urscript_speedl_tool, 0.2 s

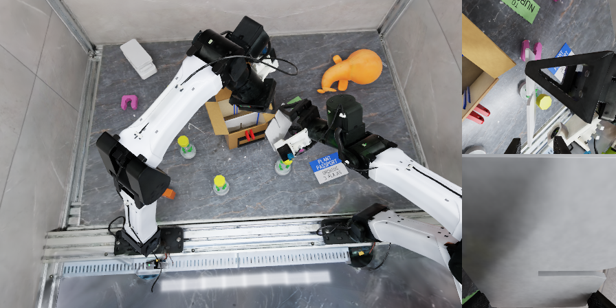R 151 645 333, -60 56 58, -42 -83 36, 81. L 82 557 318, 54 84 -3, 77 -51 -38, 24. Camera 804, -1 94 34, 100 2 0

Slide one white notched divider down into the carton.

speedl(in_tool([-0.001, 0.006, -0.004, -0.02, -0.02, -0.01]), a=5) # right
rq_move(149) # right
speedl(in_tool([0.000, -0.001, -0.001, 0.00, 0.00, 0.00]), a=5) # left
rq_move(191) # left
